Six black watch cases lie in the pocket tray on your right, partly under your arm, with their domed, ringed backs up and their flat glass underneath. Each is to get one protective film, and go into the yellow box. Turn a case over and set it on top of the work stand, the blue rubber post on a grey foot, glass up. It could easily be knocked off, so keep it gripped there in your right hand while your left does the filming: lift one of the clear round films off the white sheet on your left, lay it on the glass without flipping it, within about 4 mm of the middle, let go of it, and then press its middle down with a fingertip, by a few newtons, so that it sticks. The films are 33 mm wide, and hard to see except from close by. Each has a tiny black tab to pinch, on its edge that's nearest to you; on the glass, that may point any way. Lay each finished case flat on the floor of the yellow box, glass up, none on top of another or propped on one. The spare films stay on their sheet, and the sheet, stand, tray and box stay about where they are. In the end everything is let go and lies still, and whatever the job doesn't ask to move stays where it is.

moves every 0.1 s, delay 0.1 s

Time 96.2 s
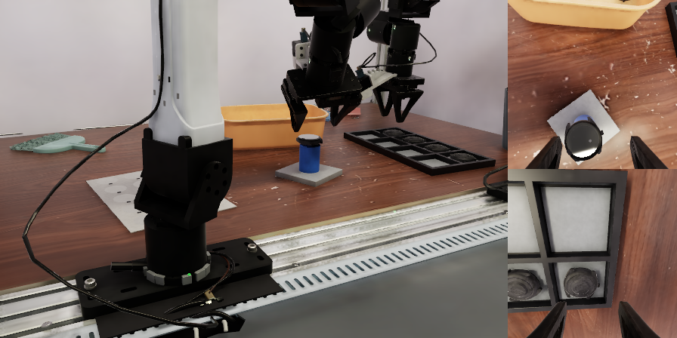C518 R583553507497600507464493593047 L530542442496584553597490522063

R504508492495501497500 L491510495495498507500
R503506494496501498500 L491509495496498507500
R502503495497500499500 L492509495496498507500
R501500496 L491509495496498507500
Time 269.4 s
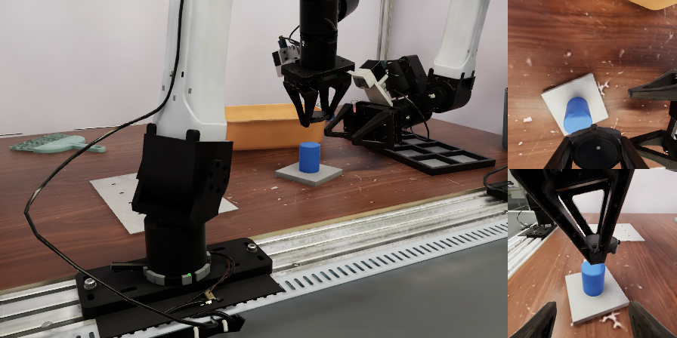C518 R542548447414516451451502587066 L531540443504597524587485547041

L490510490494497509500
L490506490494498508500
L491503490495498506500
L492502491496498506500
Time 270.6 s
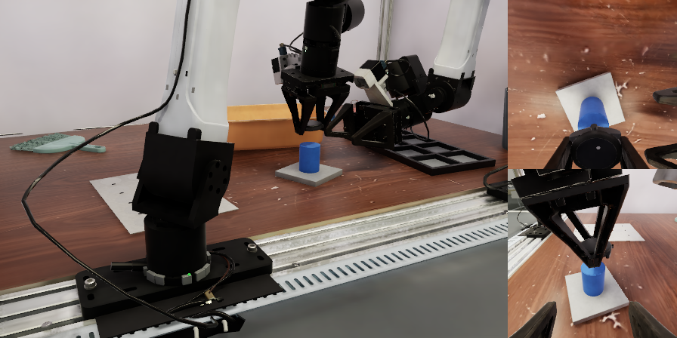C518 R542548447414516451451502587066 L529543440495598518587496550041

hold
hold
L501505501500500500504
L501511500499500501500
L501515500498500502500
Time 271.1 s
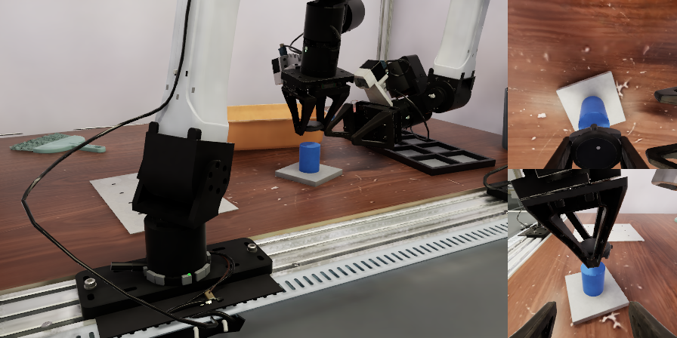C518 R541548447414516451450502587066 L529544440494598518587496550041

L501518499497500502500
L500517499497500502500
L499516499497499502500
L499512499
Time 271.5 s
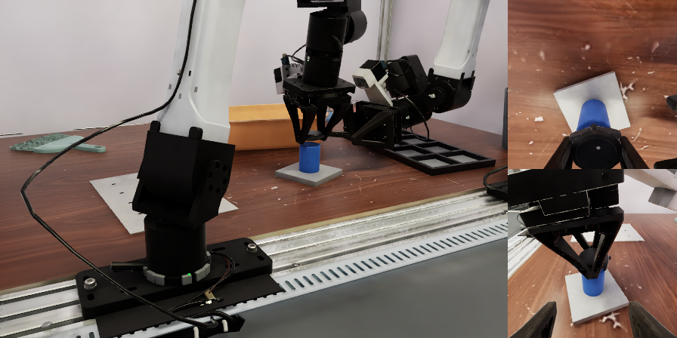C518 R541548447414516451450502587066 L529548440492599515587500550041

L499508499
L499504499500500500525
L499504499500500500525
L499504499500500500516
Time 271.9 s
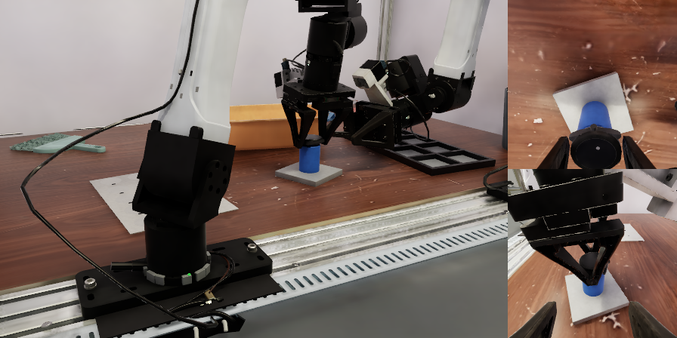C518 R541548447414516451450502587066 L529549440491599514587501550057

L499505498
L499504498
L499502499
L500490501502500498500
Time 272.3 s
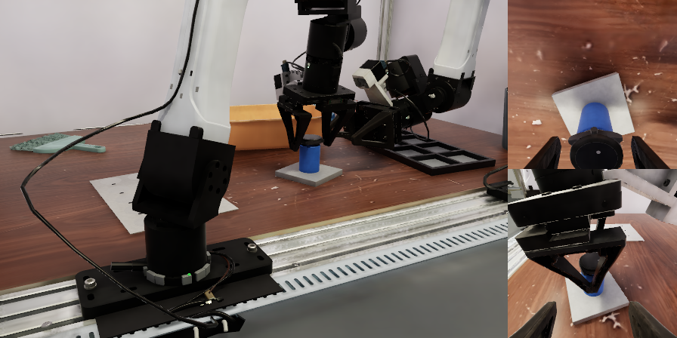C518 R541548447414516451450502587066 L529550440491599514587501550065

L501479502505500496500
L496466501510500495500
L492454501514500493500
L478461498516499497500
L467476497515499501500
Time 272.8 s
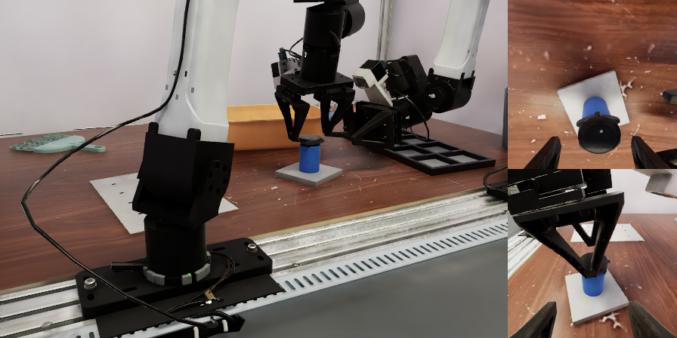C518 R541548447414516451450502587066 L528543439495598521587494550065

L456492495513499505500
L466496500509500505500
L468494503511501505500
L467492504513501505500
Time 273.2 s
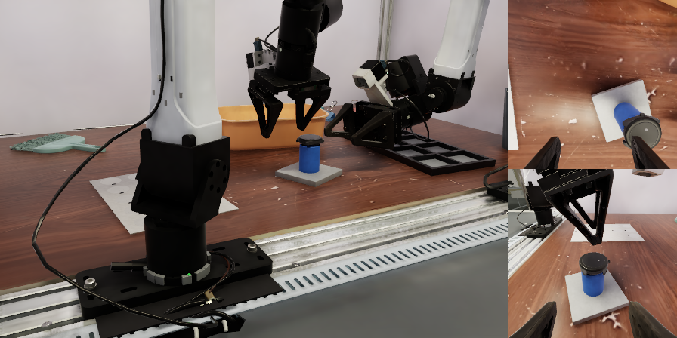C518 R541548447414516451450502587066 L516542435490595529586494551065

L458494499514501506500
L467491502511501504500
L469490504512501505494
L467492505513501505494
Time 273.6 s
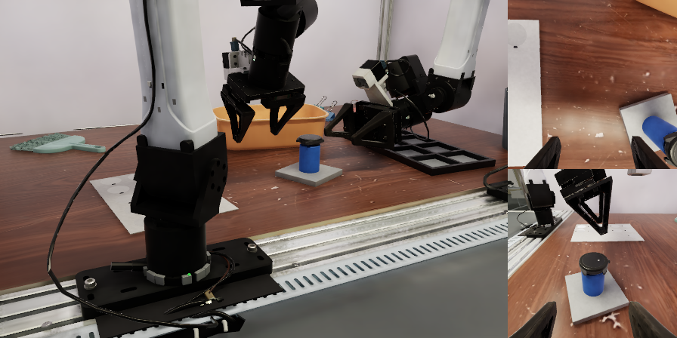C518 R541548447414516451450502587066 L505543432484592536586495551064

L458496499513501507488
L468493502511501506488
R495501497 L470491505512502506488
R489501493 L467492505513502506488
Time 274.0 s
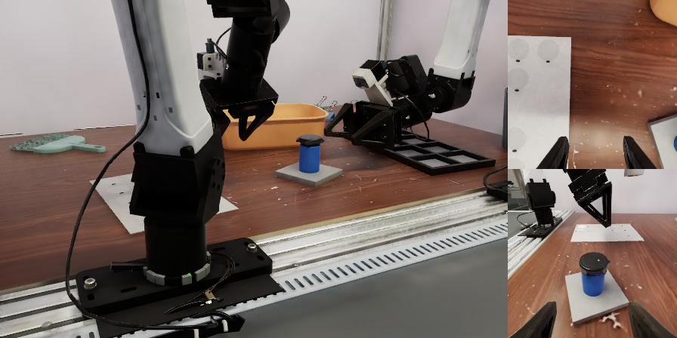C518 R541548447414516451451502587066 L494544430479588542585496552048

R484502491 L457495500513501507488
R486500493 L469492502512502506488
R484498495 L471490506513503507488
R481498495 L468492506513503507488
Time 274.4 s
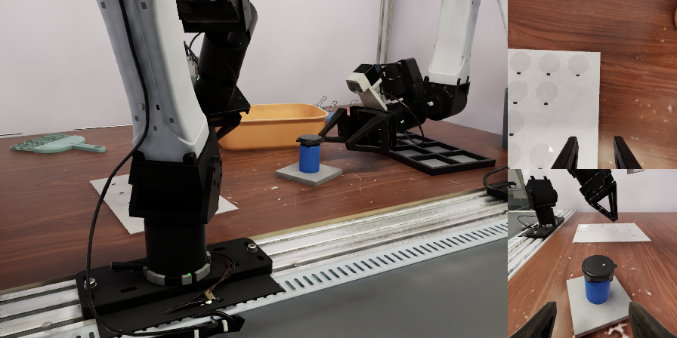C518 R538549444415517450449503586066 L482546427473583548585496553030

R477499491 L458494502514501508489
R481498495 L471491504512503506493
R482495500502503502500 L478496508513505506500
R483494502502503502500 L481502510513506506500
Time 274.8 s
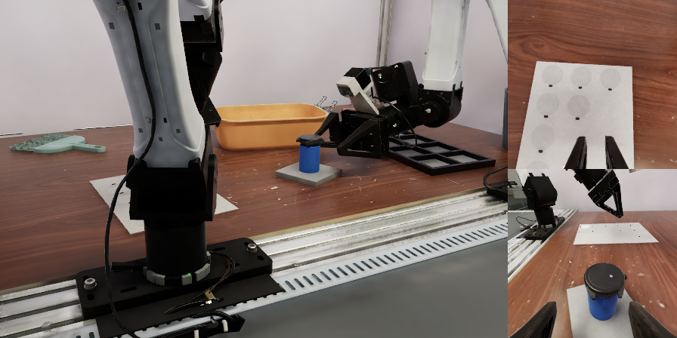C518 R534550440416517449449504586066 L470548424466577553583499555017

R483496500501502502500 L479507508513504506500
R485497499 L482503510514504506500
R489497501 L490491516514505505500
R490496502502502502500 L495490518514505504500
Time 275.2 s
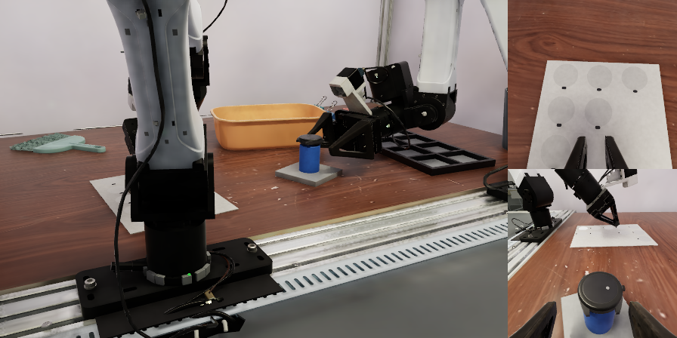C518 R531550439415517450449504586066 L464555421462574556583501555017

R490496502502502502500 L498490518513505503500
R489496501 L499496515511504502500
R490497500 L499497513509503502500
R491497501 L499496513510502501500
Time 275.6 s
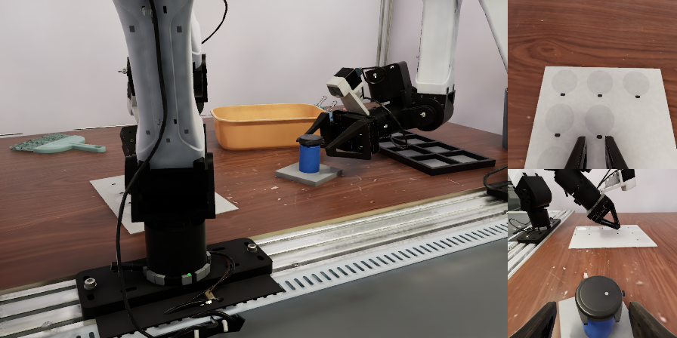C518 R529550439415517450450503587066 L463557422462570560585500553017

R491497501 L499494513510502501500
R491497501 L498495512510502502500
R491496501 L498494512509502502500
R492496501 L499491512508502501500
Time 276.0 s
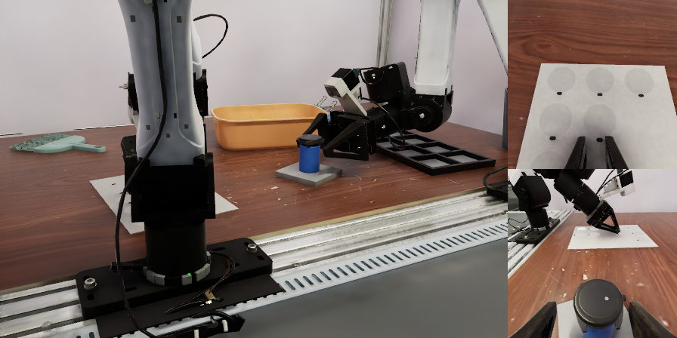C518 R528551438415517450450503587066 L463560423461568562585500553017

R493496502 L499488512508502501500
R494496502 L499487512508502501500
R494496502 L499488510507502501500
R494496502 L499490509505502501500
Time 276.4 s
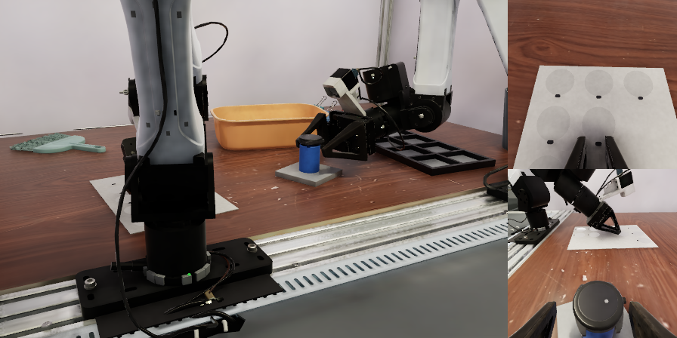C518 R528550438415517451450503587066 L462560423461566564585499553017

R495497502 L499491508505502500500
R498499501 L500491507504502500500
L501493506504501500500
L501494504
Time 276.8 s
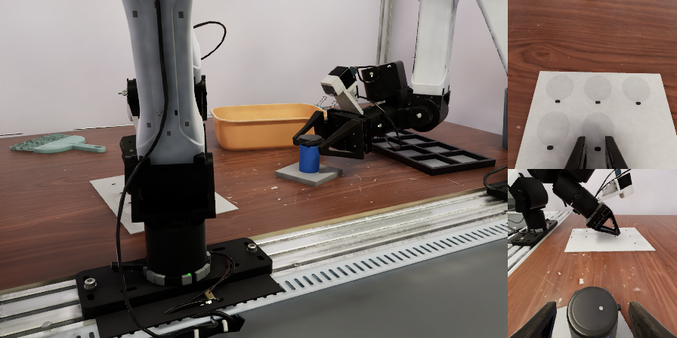C518 R527550438414517451451502587066 L462559425461565566585498552017

L501496503
L501498502
hold
hold
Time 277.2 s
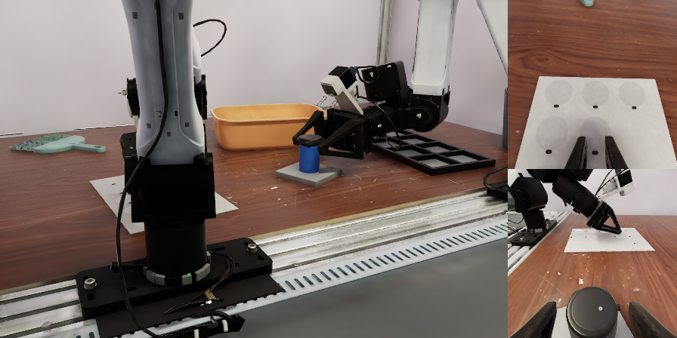C518 R527550439414517452451501587066 L462558425461563568585497552017

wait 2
R500500499500500500494 L501501499498501500500
R500500499500500500494 L503501499
R500500500500500500488 L503501499
R500500500500500500488 L503500499
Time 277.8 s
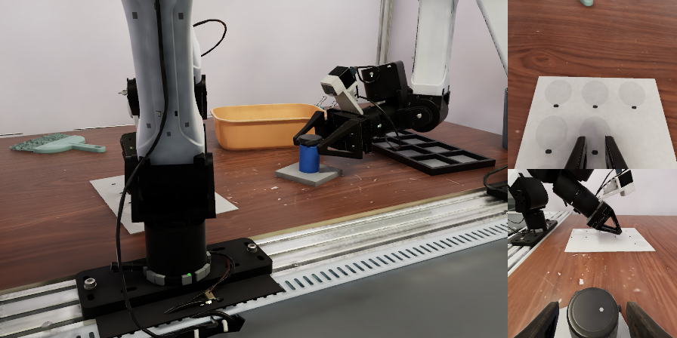C518 R526550438414516451451501587059 L462558425462563567586497552017

R500500500500500500488 L501501498498500500500
R500500501500500500488 L500503498497500500500
R500500501500500500488 L500504498497500500500
R500500501500500500488 L500505498496500500500
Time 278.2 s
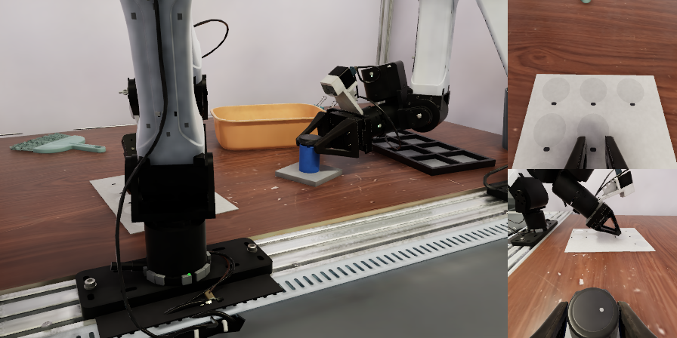C518 R526550438414516451451501587042 L463558425462564567586497551017

R500500500500500500488 L500507497495500500500
R500500500500500500488 L500508497495500500500
R500500500500500500494 L500507497495500500500
R500500500500500500494 L500507498496500500500
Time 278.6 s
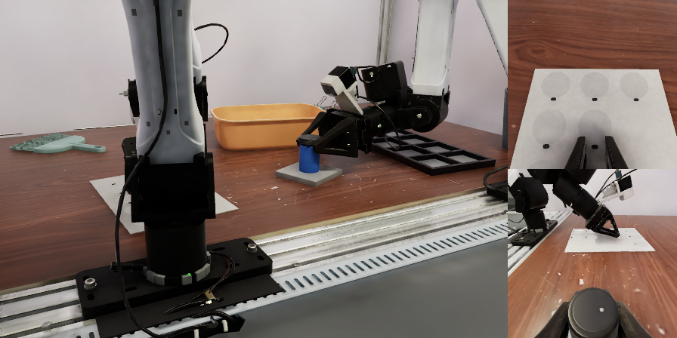C518 R526550438414516451451501587039 L463560424462566565586499551017

R500500500500500500494 L500504499497500500500
R500500500500500500504 L500502499
hold
hold
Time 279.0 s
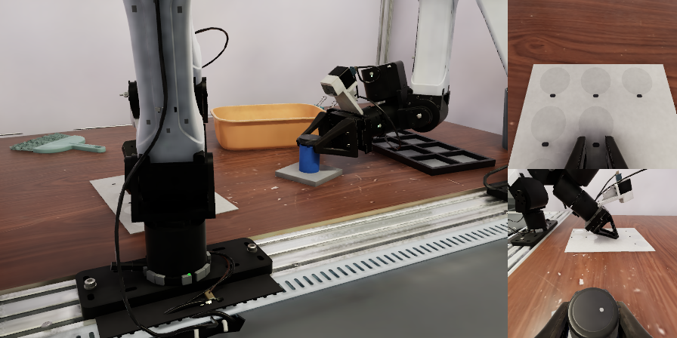C518 R526550438414516451451501587039 L463562424463567564586499551017

R500501500500500500506 L500500500499500500495
R500502500 L500500500500500500495
R500502500 L501500500500500500494
R501502500 L501500500500500500495
R501502500 L501500500500500500495
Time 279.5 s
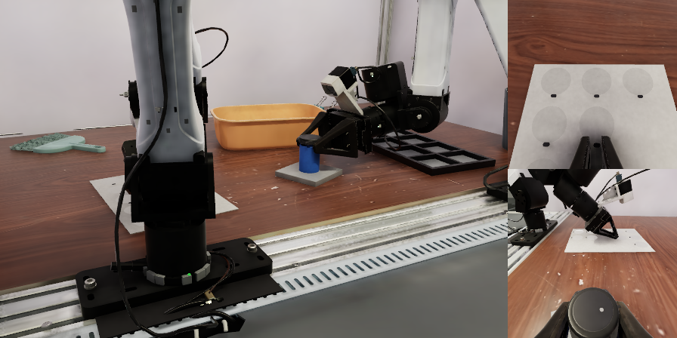C518 R526550438414516451451500587039 L463562424462567564586500551009

R501502500 L500500500500500500495
R501502500 L500500500500500500495
R501502500 L500500500500500500495
R501502500 L499497502501500500495
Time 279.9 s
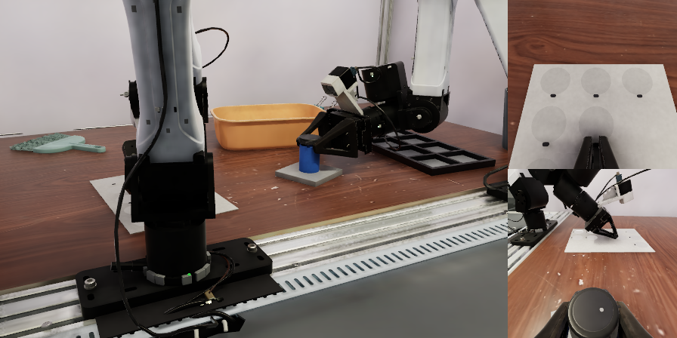C518 R526550438414516451451500587039 L463562424462567564586500551006

R500502499 L498495504502500501506
R500502499 L497493504
R500502500 L496491505
R501502500 L496490505
R501502500 L496489505
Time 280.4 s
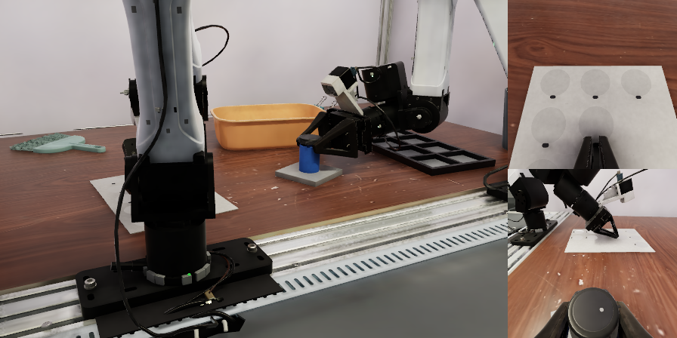C518 R526550438414516451451500587039 L463561424462567564586500551006

R500502499 L496490504
R500502500 L495491503
R500502500 L496494502
R501502500 L496497500
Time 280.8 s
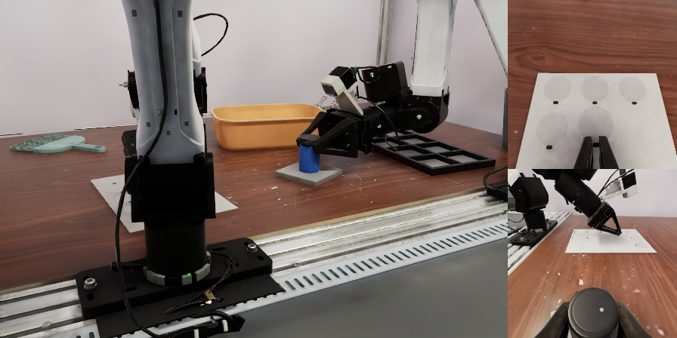C518 R526550438414516451451500587039 L463558426462566565586499551006

L497498500
R500502500 L497497500
R500502500 L497486503506500501500
R500502500 L496476506510500502500
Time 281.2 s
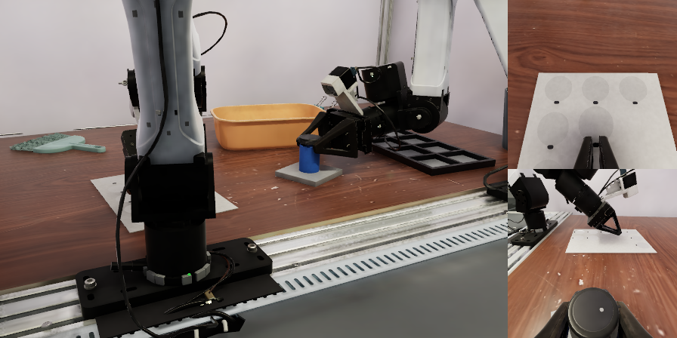C518 R526550438414516451451500587039 L462558426462567565586499551006

L507467508512505502500
L519467507510510502500
L519477504506510501500
L528485502501514501500
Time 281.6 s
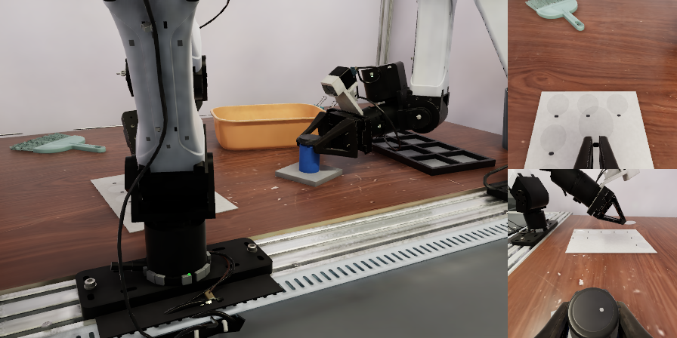C518 R526550438414516451451500587039 L465548428465557574588495546006

L534493499497517501500
L531496498496516502500
L532493498496517502500
L535492498496518502500
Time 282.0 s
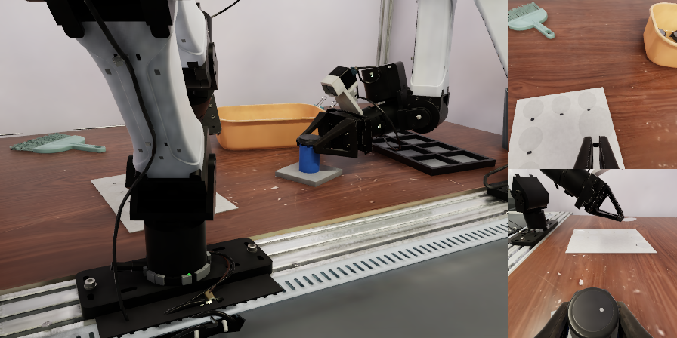C518 R526550438414516451451500587039 L474544428476556579595495532006

L531493499497516502500
L533492499497517502500
L535492498496518502500
L531493498497515501500
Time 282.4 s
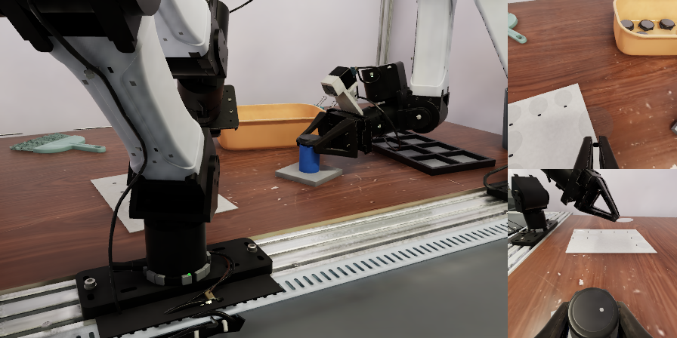C518 R526550438414516451451500587039 L484542428489559580599498515006

L533490499498516501500
L535492498497518502500
L530492499497515502500
L533490499498517502500
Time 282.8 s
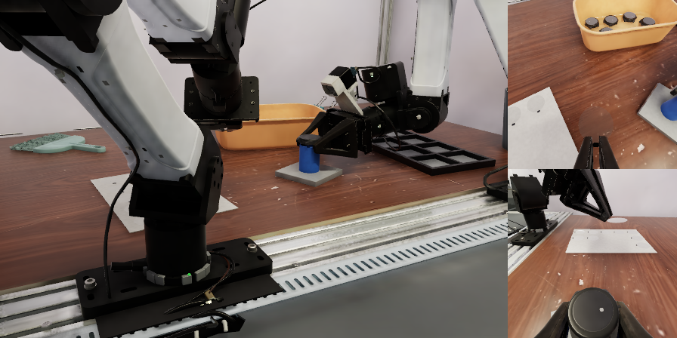C518 R526550438414516451451500587039 L495538428503560580600499497006

L536492499497518502500
L531494498497516501500
L534492499498517501500
L537491499498519501500
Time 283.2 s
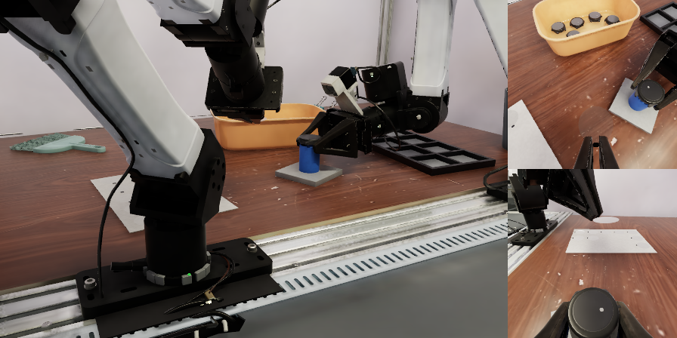C518 R526550438414516451451500587039 L505536428516563576598500480006

L532491499499516501500
L532492507499518501500
L532495513499520501500
L533499520499522501500
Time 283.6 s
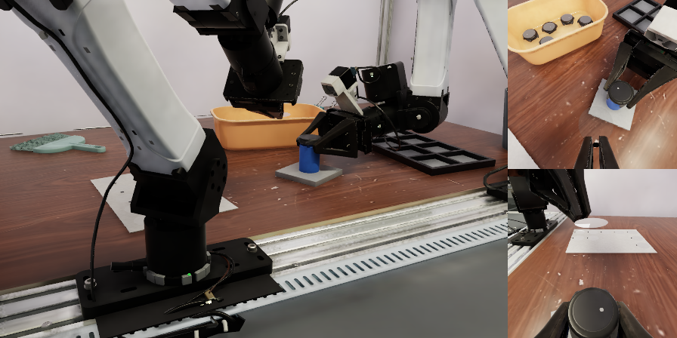C518 R526550438414516451451500587039 L515534428527565571593500464006

L531499523502521499500
L525498523504519498500
L520492520506515497500
L516494516506511497500
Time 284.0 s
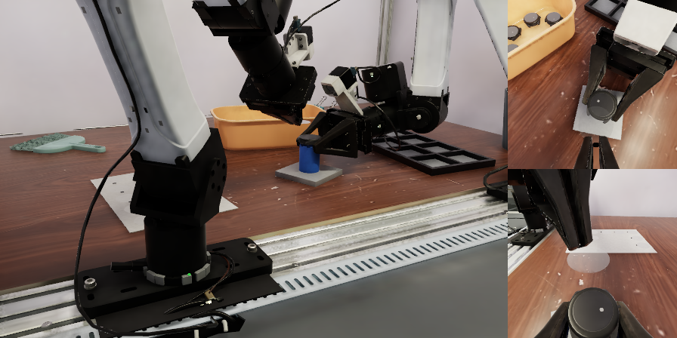C518 R526550438414516451450500587039 L522537433538570561585500448006

L512498511505508497500
L508502508504505498500
L505505507504503498500
L504506506503503498500
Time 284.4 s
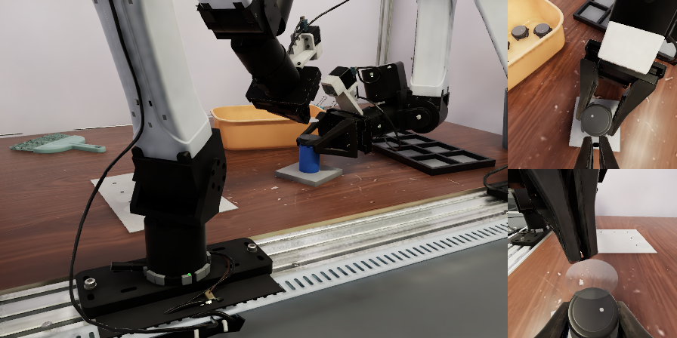C518 R526550438414516451450500587039 L525538436543567560581500442006

L503510505502502498500
L502513503
L501512502501502499500
L500508501
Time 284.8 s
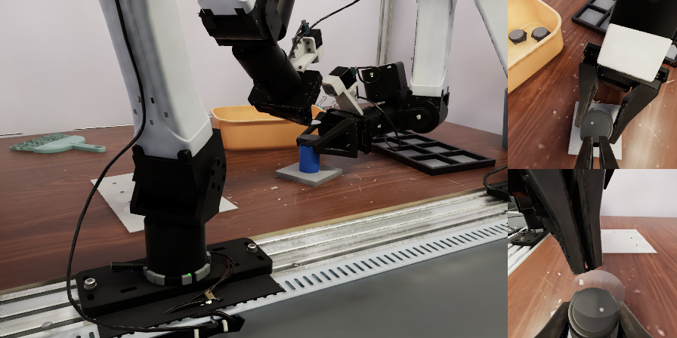C518 R526550438414516451450500587039 L526539437544566560581500441006

L500505501
L500505500
L500506500
L499506499
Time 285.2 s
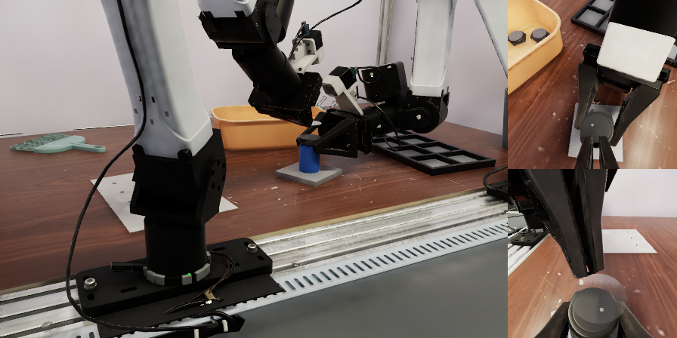C518 R526550438414516451450500587039 L527539438545565561580501440006

L499505499
L500502500
hold
hold
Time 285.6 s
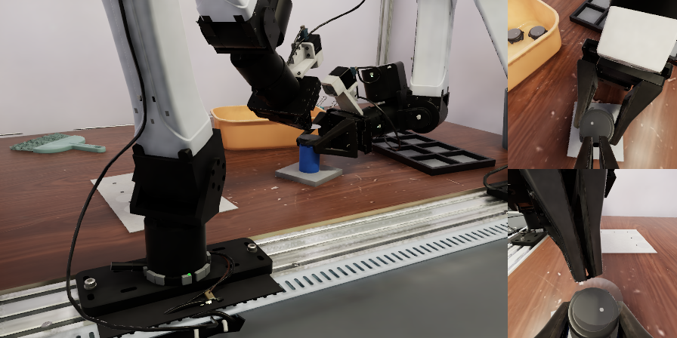C518 R526550438414516451450500587039 L526541438546565560580500440006

hold
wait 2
L499504499499500501500
L500507499498500501500
L500509499497500502500
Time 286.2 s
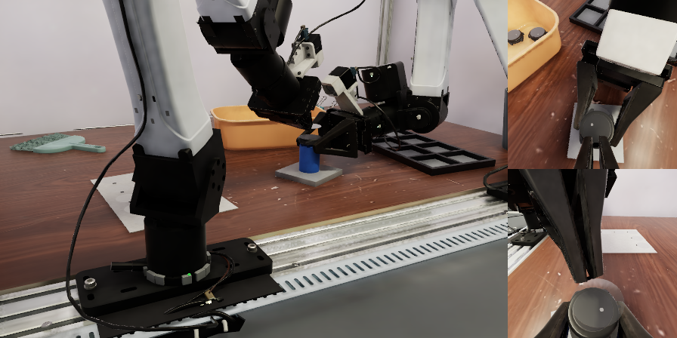C518 R526550438414516451450500587039 L526541438546565560579500439006

L500509499497500502500
L500508499497500501500
L500505499
L500502499
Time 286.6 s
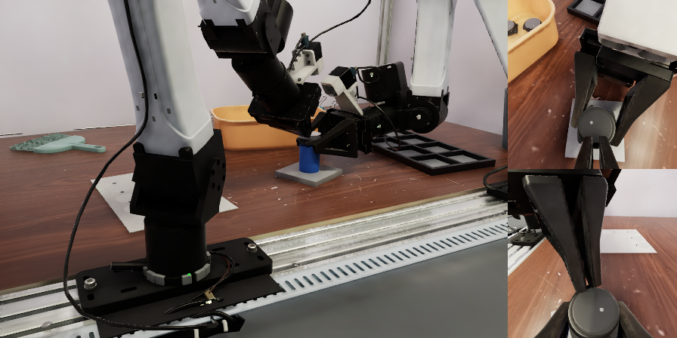C518 R526550438414516451450500587039 L526544437545568558579499439006

hold
hold
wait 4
L500500499500500500514
L500500499500500500512
